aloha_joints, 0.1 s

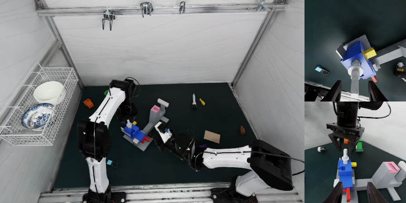R joints 61 88 37 42 17 -3, 257 62 191, 71 69 -15, 70 -70 10, 38. L joints -18 112 108 -87 1 -40, 345 197 158, -4 0 -100, 39 -92 -1, 45. Camera -129 82 875, 64 -2 -77, -4 -100 -1
[-0.309, 1.957, 1.877, -1.520, 0.018, -0.703, 0.50, 1.062, 1.529, 0.653, 0.729, 0.295, -0.051, 0.43]

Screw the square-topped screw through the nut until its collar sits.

[-0.310, 1.918, 1.822, -1.467, 0.017, -0.703, 0.50, 1.065, 1.533, 0.653, 0.726, 0.300, -0.049, 0.44]
